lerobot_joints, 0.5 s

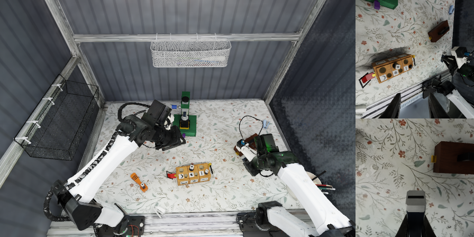R joints 6 57 43 -55 -1 -26, 215 -276 121, 36 7 -93, 52 -84 14, 17. L joints -39 84 93 -66 18 -45, 239 45 286, 20 -58 -79, -5 -81 58, 35. Camera -122 54 880, 63 -1 -77, -2 -100 -1
{"right_j1.pos": 6.1, "right_j2.pos": 56.5, "right_j3.pos": 43.3, "right_j4.pos": -54.5, "right_j5.pos": -0.9, "right_j6.pos": -26.2, "right_grip.pos": 18, "left_j1.pos": -38.8, "left_j2.pos": 83.5, "left_j3.pos": 93.0, "left_j4.pos": -65.6, "left_j5.pos": 18.4, "left_j6.pos": -45.4, "left_grip.pos": 38}

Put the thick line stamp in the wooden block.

{"right_j1.pos": 27.0, "right_j2.pos": 46.2, "right_j3.pos": 36.8, "right_j4.pos": -31.2, "right_j5.pos": 6.8, "right_j6.pos": -16.3, "right_grip.pos": 1, "left_j1.pos": -45.6, "left_j2.pos": 97.8, "left_j3.pos": 116.2, "left_j4.pos": -74.7, "left_j5.pos": 13.4, "left_j6.pos": -77.6, "left_grip.pos": 43}
